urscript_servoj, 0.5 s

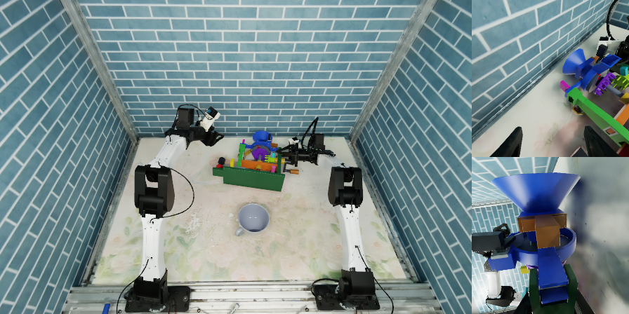R joints -2 160 128 -14 -77 49, 588 -155 57, 18 97 -16, -11 -14 -98, 34. L joints -7 134 118 -23 35 24, 604 132 186, 57 -65 -51, -75 -66 1, 63. Camera -126 62 903, 64 -1 -77, -1 -100 1
servoj([-0.0264, 2.7984, 2.2282, -0.2444, -1.3442, 0.8476]) # right
rq_move(164) # right
servoj([-0.1245, 2.3309, 2.0656, -0.3998, 0.6088, 0.4155]) # left
rq_move(86) # left

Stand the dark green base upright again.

servoj([-0.0244, 2.6889, 2.0716, -0.1263, -1.3299, 0.7978]) # right
rq_move(211) # right
